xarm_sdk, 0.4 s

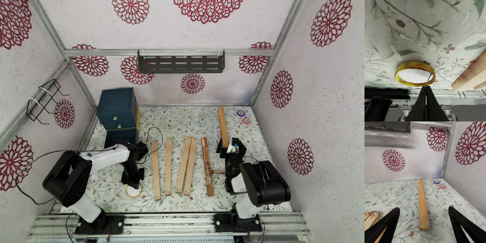R 350 -316 143, 98 -18 -7, -18 -98 1, 93. L 157 166 42, -34 -5 -94, 14 -99 1, 0. Camera -111 -55 872, 64 -1 -77, -1 -100 0
right.set_servo_cartesian([349.7, -315.6, 143.0, 170.1, -85.8, -0.3])
right.set_gripper_position(849)
left.set_servo_cartesian([157.3, 165.8, 42.3, 179.6, 20.2, 7.9])
left.set_gripper_position(4)

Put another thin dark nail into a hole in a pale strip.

right.set_servo_cartesian([349.7, -315.5, 143.2, 169.9, -85.9, -0.1])
right.set_gripper_position(850)
left.set_servo_cartesian([184.3, 161.7, 109.9, 177.8, 4.1, 5.1])
left.set_gripper_position(0)
